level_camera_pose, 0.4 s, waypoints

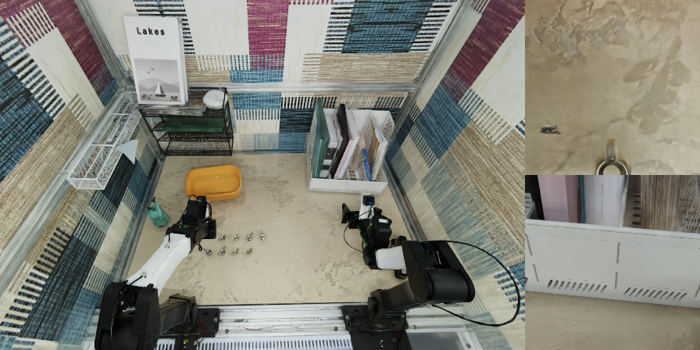R 371 806 479, 0 26 97, 100 -4 1, 89. L -213 826 398, 1 86 52, 100 -1 1, 3. Camera 904, 0 79 62, 100 0 0
R593702370500526597600496501089 L447706349501586552600499501003

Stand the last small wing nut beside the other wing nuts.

R593701370500526597600496501089 L447714344504587550600500492000
